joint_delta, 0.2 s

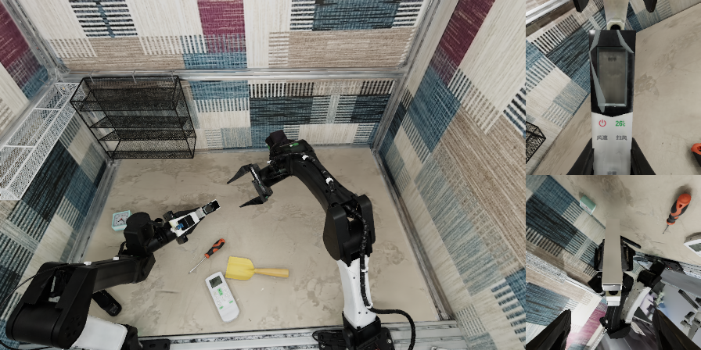R joints 23 122 115 -66 -63 69, 367 4 221, -21 88 -43, -70 -45 -56, 74. L joints -11 86 25 48 37 44, 349 135 141, 65 -74 -19, -69 -46 -57, 28. Camera -113 -54 891, 63 -2 -78, -5 -100 -1

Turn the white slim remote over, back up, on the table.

R500500500499500500499 L500500500500500500472
